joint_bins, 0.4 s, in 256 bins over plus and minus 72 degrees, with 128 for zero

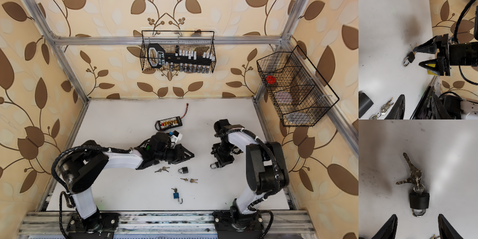R joints 8 94 56 -52 -4 81, 261 -256 46, -2 7 -100, -96 -28 0, 53. L joints -49 105 52 22 30 -60, 250 -106 116, 12 -89 -44, -18 -45 87, 32. Camera -156 -61 892, 63 0 -78, -1 -100 -1

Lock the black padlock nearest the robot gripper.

128 129 127 129 128 128 146 128 128 128 128 128 128 87
